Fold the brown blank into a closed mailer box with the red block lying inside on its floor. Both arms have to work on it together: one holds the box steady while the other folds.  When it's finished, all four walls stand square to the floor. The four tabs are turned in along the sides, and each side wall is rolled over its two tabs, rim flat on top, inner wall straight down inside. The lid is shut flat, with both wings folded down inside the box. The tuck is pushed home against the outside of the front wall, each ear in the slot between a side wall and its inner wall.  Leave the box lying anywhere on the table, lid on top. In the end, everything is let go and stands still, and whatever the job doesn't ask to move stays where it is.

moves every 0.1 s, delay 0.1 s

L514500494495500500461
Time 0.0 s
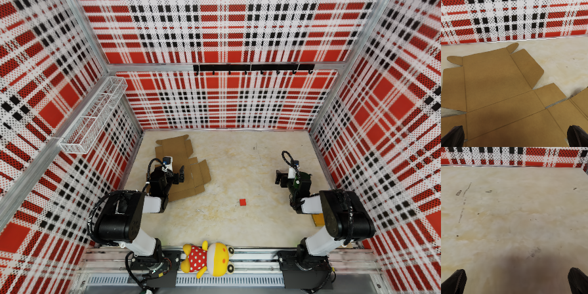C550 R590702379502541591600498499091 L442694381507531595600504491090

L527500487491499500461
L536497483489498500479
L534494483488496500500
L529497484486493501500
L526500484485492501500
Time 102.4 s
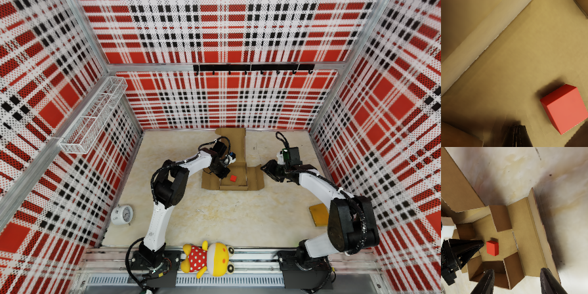C550 R560694373453576546577560478039 L509717378536593510566482427000

R509533483494467502500 L469549465484499516500
R495537477491474503500 L469549465484499516500
R482541469487481504500 L469549465484499516500
R474541464484488505500 L469549465484499516500
R475535464483491505500 L469549465484499516500
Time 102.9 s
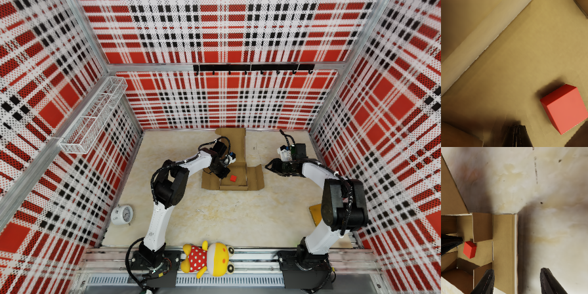C550 R564699380447574541581558501039 L509717378536593510566482427000

R479535465483494505500 L469549465484499516500
R482536464482495505500 L469549465484499516500
R482537464481496505500 L469549465484499516500
R482538462480496504500 L469549465484499516500
R483538461480497504500 L469549465484499516500
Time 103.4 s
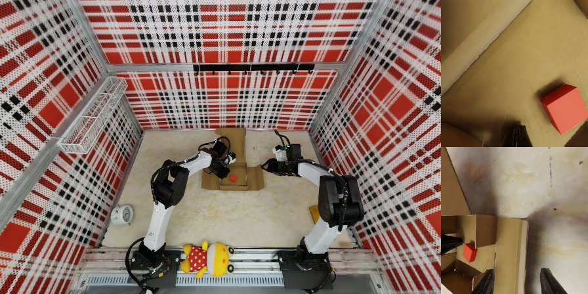C550 R560702382445573541581558506039 L509717378536593510566482427000

R484538461480498504500 L469549465484499516500
R485539461480498504500 L469549465484499516500
R487539459479498504500 L469549465484499516500
R489538458478498503500 L469549465484499516500
R491536457478498503500 L469549465484499516500
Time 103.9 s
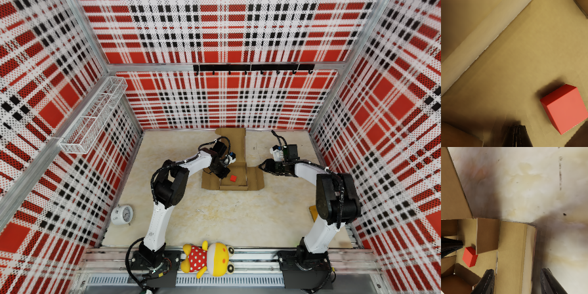C550 R558703384444572542580559507039 L509717378536593510566482427000

R491535457478498503500 L469549465484499516500
R492534457478498503500 L469549465484499516500
R491534457479498503500 L469549465484499516500
R492530459480498503500 L469549465484499516500
R495522466483499502500 L469549465484499516500
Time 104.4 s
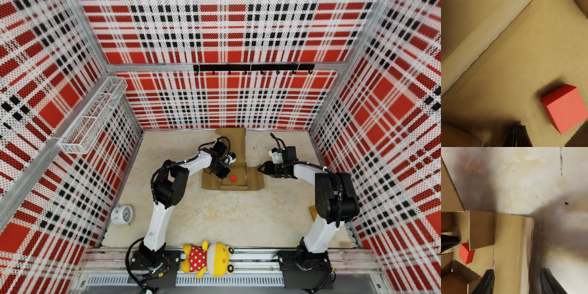C550 R556709378443574535580560503039 L509717378536593510566482427000

R498512477488499501500 L469549465484499516500
R500506486492500501500 L469549465484499516500
R500504490495500500500 L469549465484499516500
R500503493497500500500 L469549465484499516500
R501502496 L469549465484499516500
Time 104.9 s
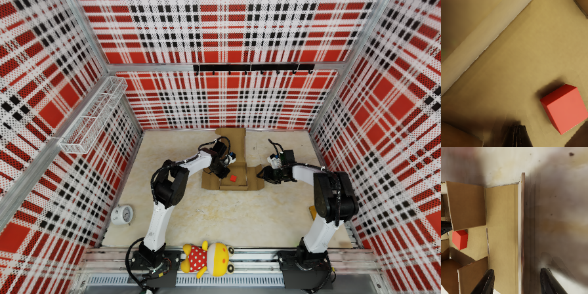C550 R556712373441576527579562497039 L509717378536593510566482427000

L469549465484499516500
L469549465484499516500
R500499502 L469549465484499516500
R500498502 L469549465484499516500
R500498502 L469549465484499516500
R500499502 L469549465484499516500
R500498502 L469549465484499516500
R500498502 L469549465484499516500
R500499502 L469549465484499516500
R500499502 L469549465484499516500
R500499502 L469549465484499516500
R500499501 L469549465484499516500
R500499501 L469549465484499516500
R500498505501498500460 L469549465484499516500
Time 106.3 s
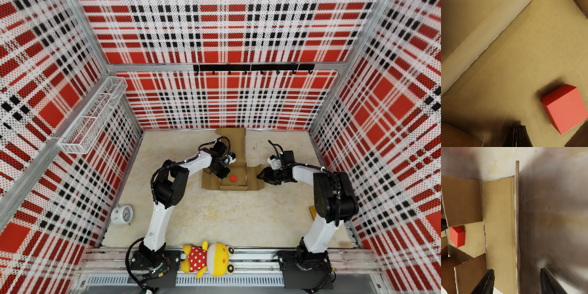C550 R556712372441577527579562496029 L509717378536593510566482427000

R499498508501497499460 L469549465484499516500
R499498508501497499482 L469549465484499516500
R499498508 L469549465484499516500
R499497507 L469549465484499516500
R499497507 L469549465484499516500
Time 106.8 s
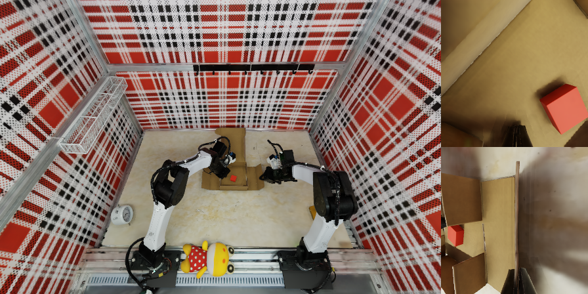C550 R556712373442577525580560499001 L509717378536593510566482427000

R499494507 L469549464484499516500
R498492507 L469549465484499516500
R497487506 L469549464484499516500
R495482505501501500499 L469549464484499516500
R492477504501501497499 L469549464484499516500
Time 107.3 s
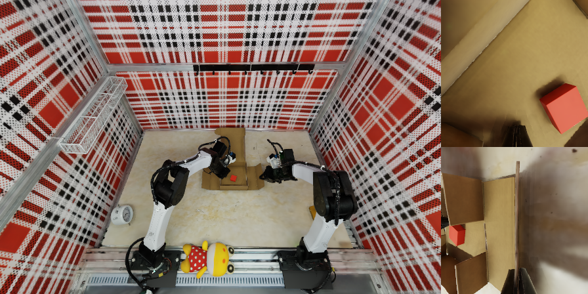C550 R556711373442578525580560500001 L509717379536593510566482427000

R488472504501501494499 L469549464483499516500
R484468503501502492499 L469549464483499516500
R480466502501502491499 L469549464483499516500
R476469502501502491499 L469549464483499516500
R474473502501502491499 L469549464483499516500
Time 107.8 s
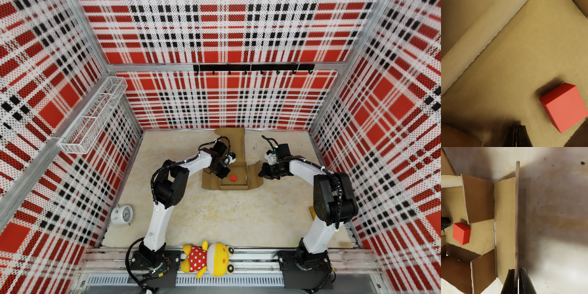C550 R552704374454585524588548501001 L509717379536593510566482427000

R480482502501502494499 L469549464483499516500
R488490502501502497499 L469549464483499516500
R498497502501502498499 L469549464483499516500
R504499502501502497499 L469549464483499516500
R504499502501502497499 L469549464483499516500
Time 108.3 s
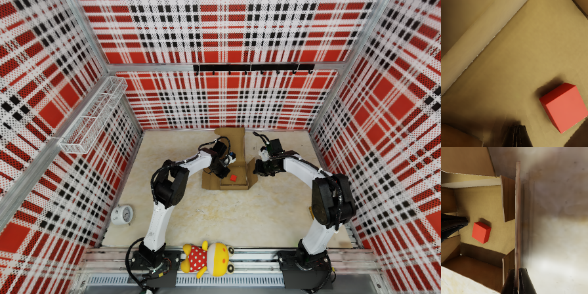C550 R546699374456586524589545501001 L509717379536593510566482427000

R504499502501502497499 L469549464483499516500
R504499502501502497499 L469549464483499516500
R503499502501502498499 L469549464483499516500
R503499502 L469549464483499516500
R503499502 L469549464483499516500
R503499502 L469549464483499516500
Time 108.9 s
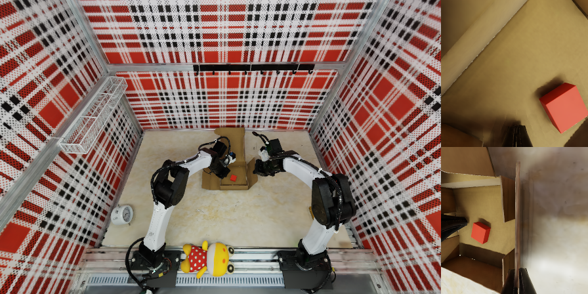C550 R546699374457587524590544501001 L509717379536593510566482427000

R503499502 L469549464483499516500
R502499502 L469549464483499516500
R502499502 L469549464483499516500
R501499501 L469549464483499516500
L469549464483499516500
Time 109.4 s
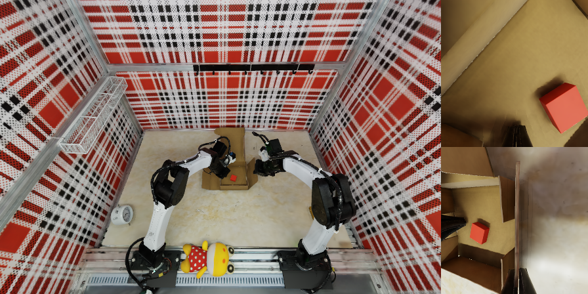C550 R547699374458587525590543501001 L509717379536593510566482427000

L469549464483499516500
L469549464483499516500
L469549464483499516500
L469549464483499516500
R499499501500500501538 L469549464483499516500
R499499501500500501538 L469549464483499516500
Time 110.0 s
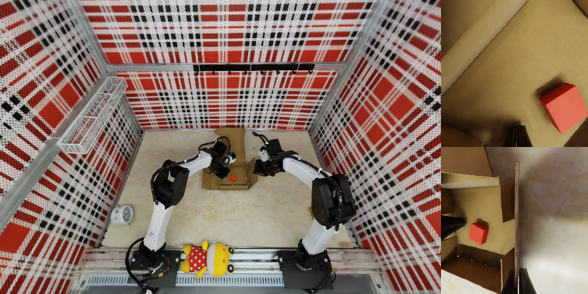C550 R547699374459588526591542499013 L509717379536593510566482427000

R498499499500498501525 L469549464483499516500
R497499497500497501500 L469549464483499516500
R498500497500496501500 L469549464483499516500
R498500497500497501500 L470549464483499516500
R483505498500497506500 L469549464483499516500
R470511500499497511500 L469549464483499516500
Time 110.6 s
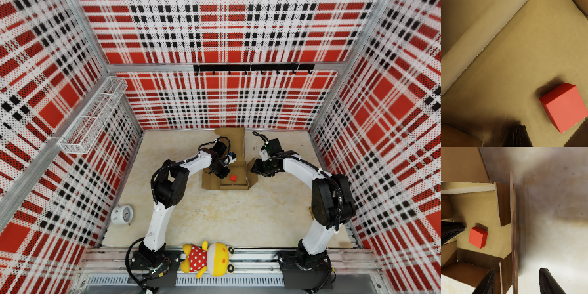C550 R547699375459587527590543499037 L509717379536593510566482427000

R469513500499498512500 L469549464483499516500
R472508499498499506500 L469549464483499516500
R478503498497500499500 L469549464483499516500
R482495499497501495500 L469549464483499516500
R486488501497501493500 L469549464483499516500
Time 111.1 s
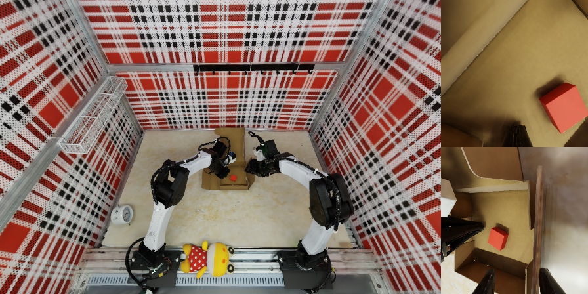C550 R537697375452583528587549502037 L509717379536593510566482427000

R488488501499503493500 L469549464483499516500
R489493499501505493500 L469549464483499516500
R485504496502506493500 L469549464483499516500
R483507498504507494500 L469549464483499516500
R487506501504506496500 L469549464483499516500
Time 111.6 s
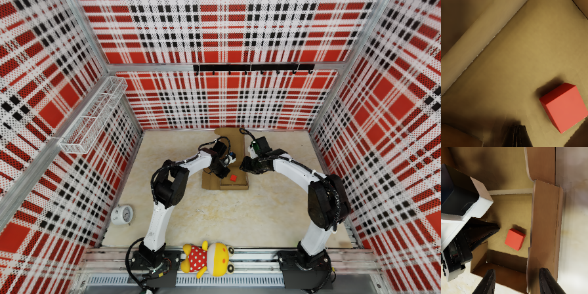C550 R530693374458585532590543503037 L509717379536593510566482427000

R491510503505506497500 L469549464483499516500
R495512504505506497500 L469549464483499516500
R494513503505505497500 L469549464483499516500
R493511503505505498500 L469549464483499516500
R495509504504504498500 L469549464483499516500
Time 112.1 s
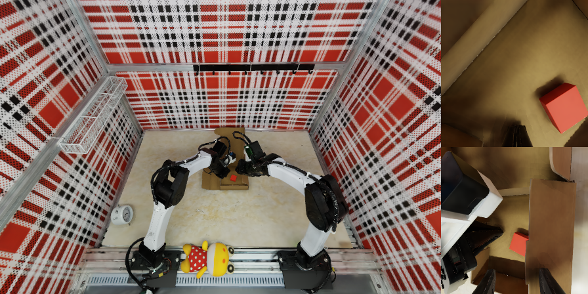C550 R526695374461584537591541501037 L509717379536593510566482427000

R496510504504504499500 L469549464483499516500
R496511504504504499500 L469549464483499516500
R496513502503503499500 L469549464483499516500
R497511502502503499500 L469549464483499516500
R498509503502503499500 L469549464483499516500
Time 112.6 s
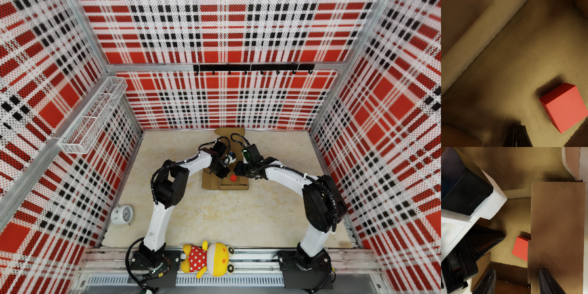C550 R525697374462583541591541501037 L509717379536593510566482427000

R500509502 L469549464483499516500
R500509501 L469549464483499516500
R501509501 L469549464483499516500
R500508501 L469549464483499516500
R500508500 L469549464483499516500
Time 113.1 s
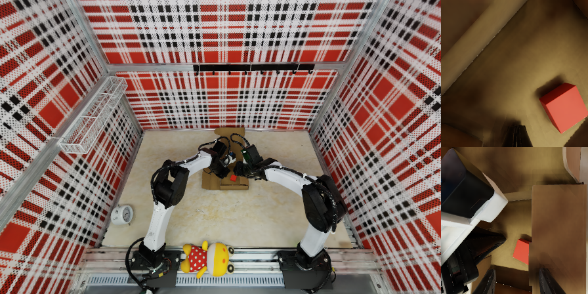C550 R524697375463582543591541500037 L509717379536593510566482427000

R500507500 L469549464483499516500
R501507500 L469549464483499516500
R501506500 L469549464483499516500
R501505499 L469549464483499516500
R501503499 L469549464483499516500
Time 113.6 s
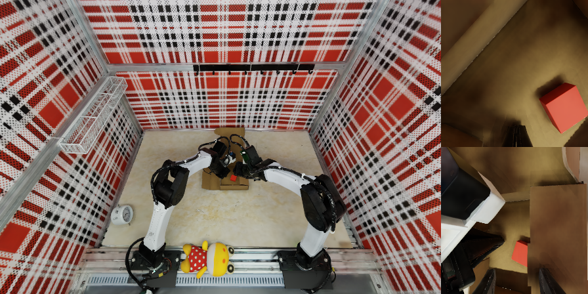C550 R524699375464582544592540500037 L509717379536593510566482427000

L469549464483499516500
L469549464483499516500
L469549464483499516500
R511491500505501496518 L469549464483499516500
R522482500511503492518 L469549464483499516500
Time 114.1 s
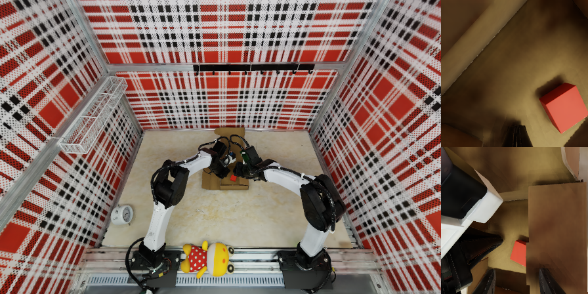C550 R525699375465583544592540499045 L509717379536593510566482427000

R528484501513504490510 L469549464483499516500
R527481503516503490500 L469549464483499516500
R523482507517503491500 L469549464483499516500
R523486508516502490500 L469549464483499516500
R515488509516502493500 L469549464483499516500
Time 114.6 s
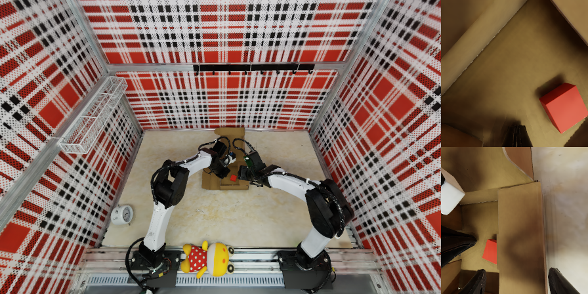C550 R535702373479582553596526498054 L509717379536593510566482427000

R508488509517502495500 L469549464483499516500
R502491509516502497500 L469549464483499516500
R498493509516501499500 L469549464483499516500
R497495511516501500500 L469549464483499516500
R498498511515502500500 L469549464483499516500
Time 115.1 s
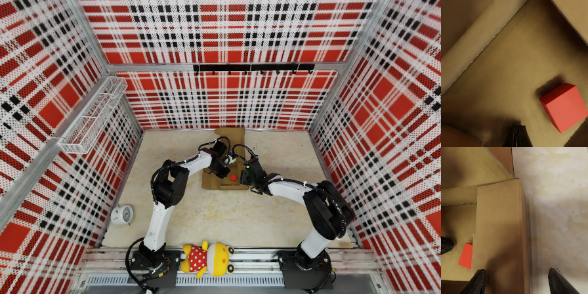C550 R537706373484575564598520500054 L509717379536593510566482427000

R497496510512501500500 L469549464483499516500
R498497510509501498500 L469549464483499516500
R499497509506501496500 L469549464483499516500
R500500507505500494500 L469549464483499516500
R500502505504500493500 L469549464483499516500
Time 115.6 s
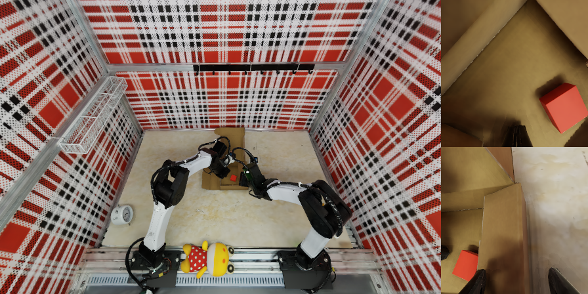C550 R537708374487572568598518500054 L509717379536593510566482427000

R500499505504500495500 L469549464483499516500
R502498505503500494500 L469549464483499516500
R504498506503500493500 L469549464483499516500
R505500506503500491500 L469549464483499516500
R505501506503500490500 L469549464483499516500
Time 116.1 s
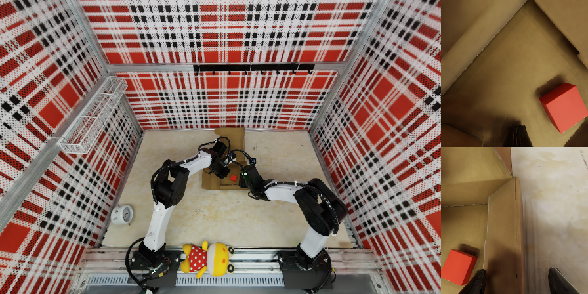C550 R538711374492572569599511500054 L509717379536593510566482427000

R503497505503500492500 L469549464483499516500
R502497504502500494500 L469549464483499516500
R502498503501500495500 L469549464483499516500
R502498503501500496500 L469549464483499516500
R502498503500500496500 L469549464483499516500
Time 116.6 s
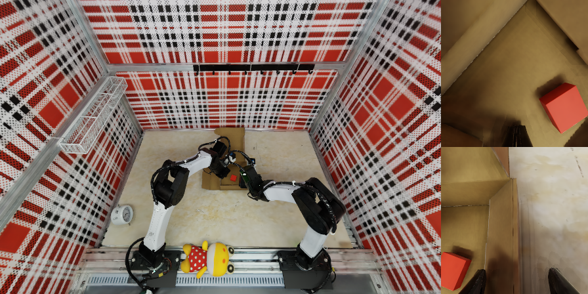C550 R539711375495571571600507500054 L509717379536593510566482427000

R502498503500500496500 L469549464483499516500
R501499502500500497500 L469549464483499516500
R501498501 L469549464483499516500
R501498501 L469549464483499516500
L469549464483499516500
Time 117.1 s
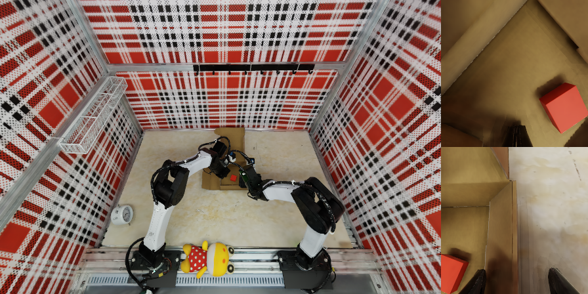C550 R539711375497571571600504501054 L509717379536593510566482427000

L469549464483499516500
L469549464483499516500
L469549464483499516500
R497498501501500499460 L469549464483499516500
R495497501501500497460 L469549464483499516500
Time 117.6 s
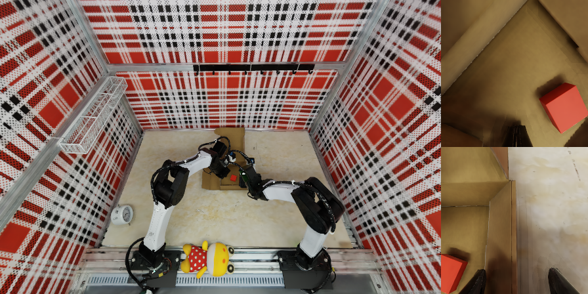C550 R539711375497571570600503501037 L509717379536593510566482427000

R495498501501500497468 L469549464483499516500
R497499500500500498489 L469549464483499516500
L469549464483499516500
L469549464483499516500
L469549464483499516500
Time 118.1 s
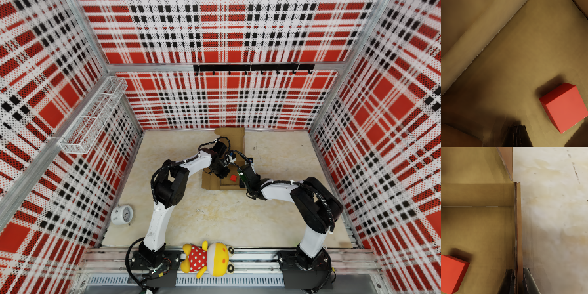C550 R538710375499571571600500501005 L509717379536593510566482427000

L469549464483499516500
R498500500500500500506 L469549464483499516500
L469549464483499516500
L469549464483499516500
L469549464483499516500
L469549464483499516500
L475541470486499513500
L482533476489499509500
L487525481492500506500
L493517487495500503500
L499509492497500500500
L504502497500500497500
L503495496
L502487495
L502480493
L502473492
L499463488
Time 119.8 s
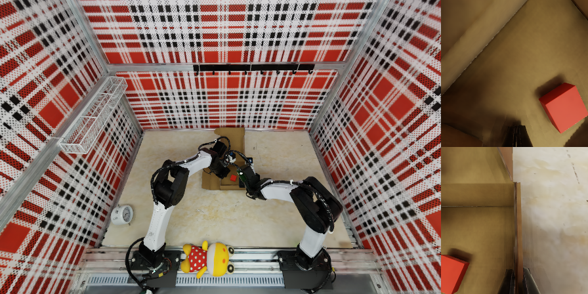C550 R538710375500571571600499501005 L509717378536593510566482427000

L498452487
L497445486502500497500
L496444485501500497500
L491458487498494494500
L486471490496487491500
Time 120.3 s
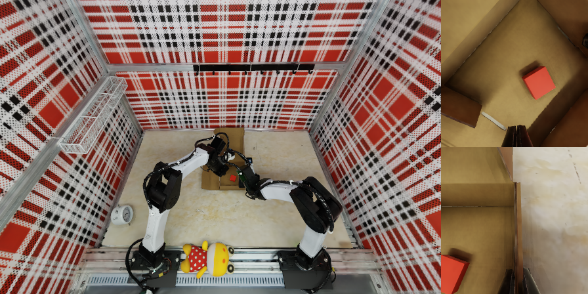C550 R538710375500571571600499501005 L507703375536593510566482427000

L481482490493482488500
L476488493492478487500
L478487499493476485500
L482484501494476484500
L484482501495477484500
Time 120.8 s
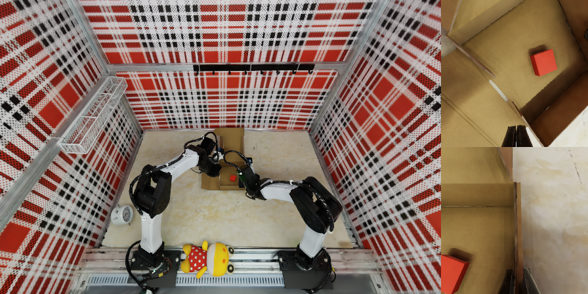C550 R538710375499571571600500501005 L497702371543590510580468448000

L484482501495477484500
L483483501495477484500
L483484501495477484500
L485484501495478484500
L487485501496481485500
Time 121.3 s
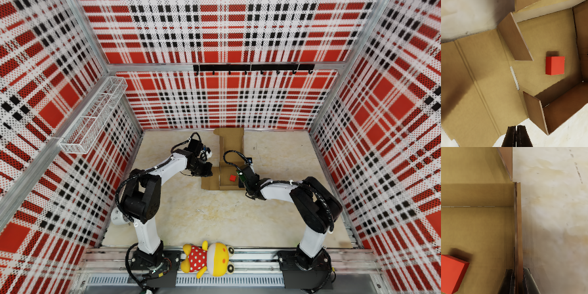C550 R537710375499571571600500501005 L489701371550585516586454476000

L490485501498484487500
L495486501499489490500
L497486500500491491500
L496486500500491491500
L493487499499490491500
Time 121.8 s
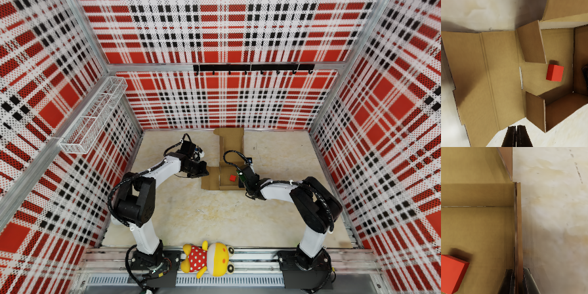C550 R537710375499571571600500501005 L485700371554581521584446492000

L492487500499490491500
L492488500500490491500
L496489499500493493500
L499489499501495494500
L501488500502498495500
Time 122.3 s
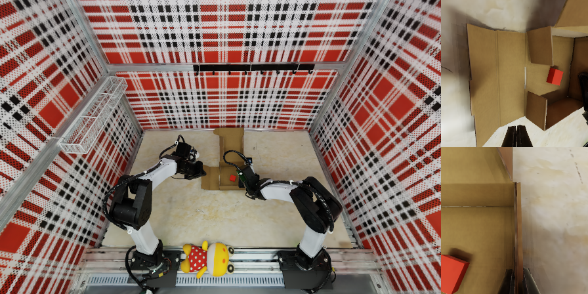C550 R537710375499571571600500501005 L483699371555580523582443501000

L501489500503498495500
L501489499503499496500
L501489499503499496500
L500490500502499497500
L500494501
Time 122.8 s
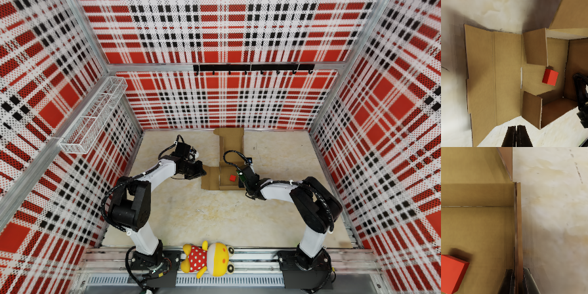C550 R537710375499571571600500501005 L483696371558577526580440501000

hold
hold
L500502499
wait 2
L491508504500500500540
L482514509500500500540
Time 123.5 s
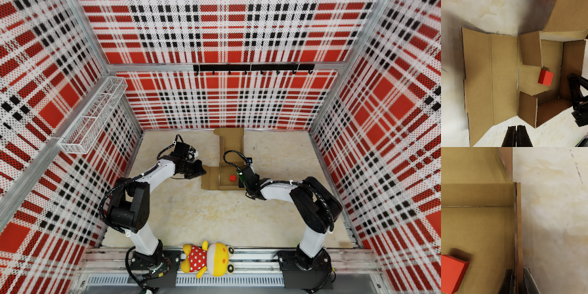C550 R537710375499571571600500501005 L483696371558577526579439502014

L475521513500500500526
L474526515
L488530510
L500529505500503501500
L509527503501504501500
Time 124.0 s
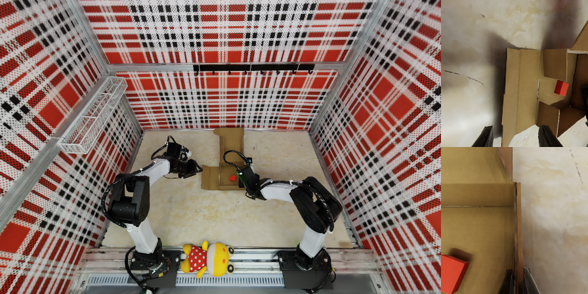C550 R537710375499571571600500501005 L474703376558577528579439505039

L512527503500503501500
L513528504500503501500
L513528503
L509523501
L510517501
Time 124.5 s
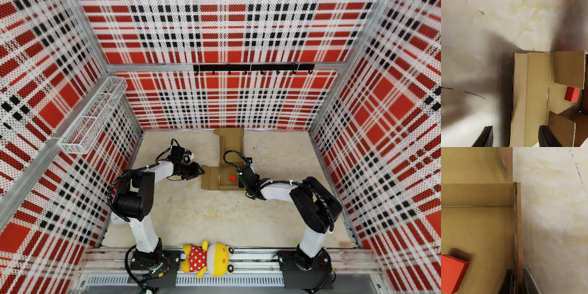C550 R537710375499571571600500501005 L476710377559576528579438502039

L512511501
L512510500
L511511499
L509511500498500502500
L509511500498500502500
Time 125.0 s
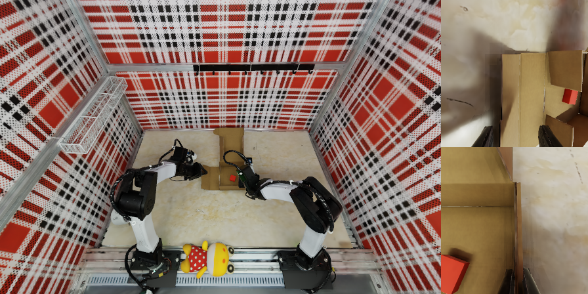C550 R537710375499571571600500501005 L480710377560575528578437501039

L509512500498500503500
L508512500498500503500
L506512501498500503500
L504511501498500502500
L503510502
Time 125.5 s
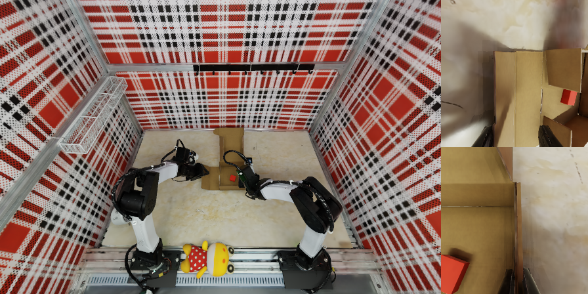C550 R537710375499571571600500501005 L482710377560575528578438502039

L503509502
L503509502
L503507502
L502502503
L501498504
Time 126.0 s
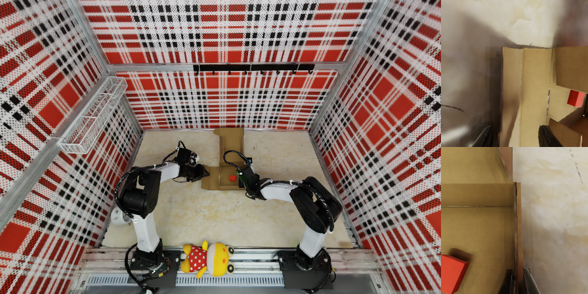C550 R537710375499571571600500501005 L483713377559577526579439503039

L500498503
hold
hold
hold
L501500498500500500460
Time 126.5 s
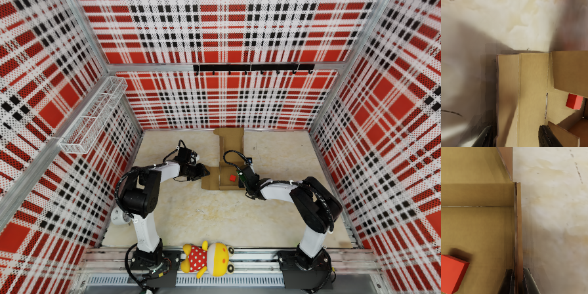C550 R537710375499571571600500501005 L483712377558577527579439502039

L502500496500500500460
L502500496500500500482
L501500496
L501499496
L501500496
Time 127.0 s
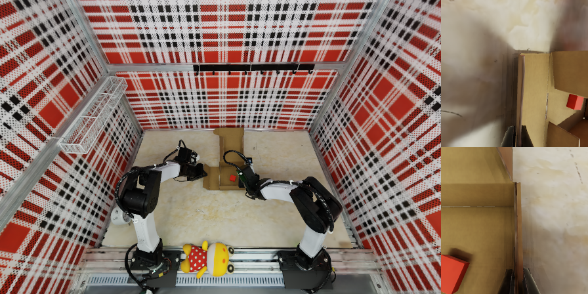C550 R537710375499571571600500501005 L483713378558577527580440502001

L501497496
L501494496
L503489496500500501500
L504483496
L508476497499500504499
L511469497499500506499
L515466497499500508499
L517467495499500510499
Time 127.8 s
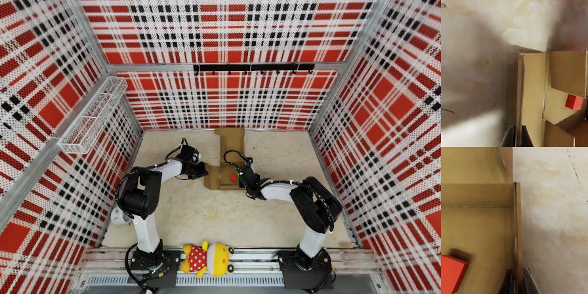C550 R538710376500571571600499500005 L486707378550582527585447502001

R498500499 L519471494499499511500
R497500499 L520474494499499511500
R497500499 L514482494499499507500
R497500499 L507489494499499504500
R498500499 L497497494498499503500
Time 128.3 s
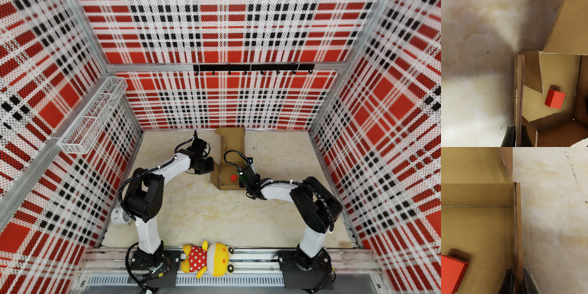C550 R538710376501570571600499500005 L493700378543586527589455501001

R498500499 L495498494498500503500
R498500499 L495498494498500502500
L496498494
L497498495
L497498495
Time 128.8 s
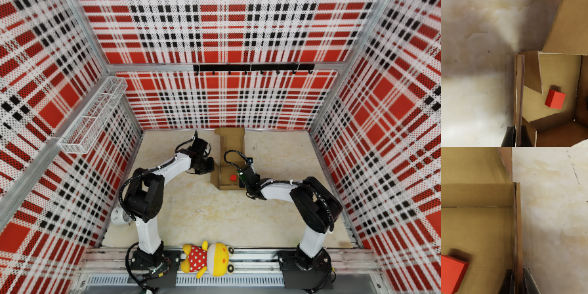C550 R538710375500571571600499501005 L492701378541587527590457502001

L498497495
L498497496
L500497496
L501497497
R502500501 L501498498
